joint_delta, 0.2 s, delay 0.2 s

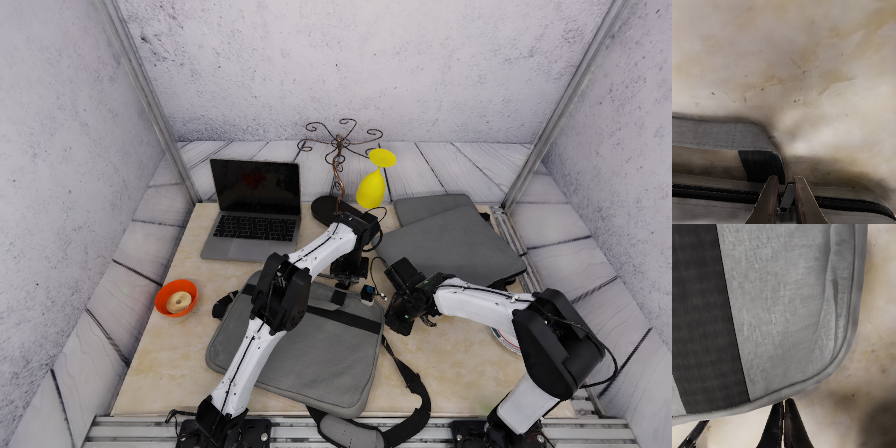R joints 36 97 56 -33 -7 -28, 267 -87 40, 16 26 -95, 91 -42 4, 0. L joints -37 141 126 -74 0 -29, 387 21 42, 1 0 -100, -12 -99 0, 10. Camera -128 63 876, 66 0 -75, 0 -100 1

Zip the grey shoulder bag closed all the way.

R500398470439504537515 L502501502499503499490
